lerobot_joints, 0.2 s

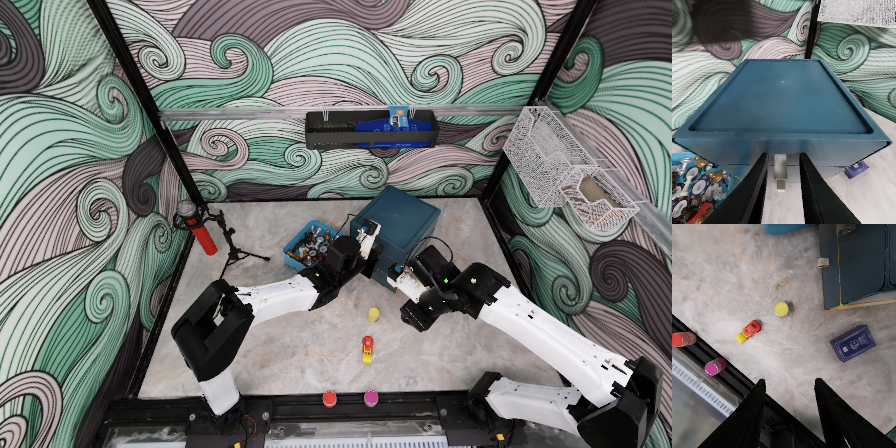R joints 38 67 61 -65 -2 -4, 189 -145 170, 24 23 -94, 68 -73 0, 51. L joints -47 101 62 20 -6 -3, 368 -70 197, 72 -62 -32, -65 -76 2, 32. Camera -130 38 871, 65 0 -76, -2 -100 -1
{"right_j1.pos": 38.2, "right_j2.pos": 67.1, "right_j3.pos": 61.2, "right_j4.pos": -65.1, "right_j5.pos": -1.7, "right_j6.pos": -4.1, "right_grip.pos": 54, "left_j1.pos": -47.0, "left_j2.pos": 101.0, "left_j3.pos": 61.6, "left_j4.pos": 19.9, "left_j5.pos": -6.4, "left_j6.pos": -3.5, "left_grip.pos": 34}

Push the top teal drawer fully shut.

{"right_j1.pos": 38.2, "right_j2.pos": 67.1, "right_j3.pos": 61.2, "right_j4.pos": -65.1, "right_j5.pos": -1.7, "right_j6.pos": -4.1, "right_grip.pos": 55, "left_j1.pos": -46.6, "left_j2.pos": 101.6, "left_j3.pos": 61.7, "left_j4.pos": 19.5, "left_j5.pos": -5.9, "left_j6.pos": -2.8, "left_grip.pos": 35}
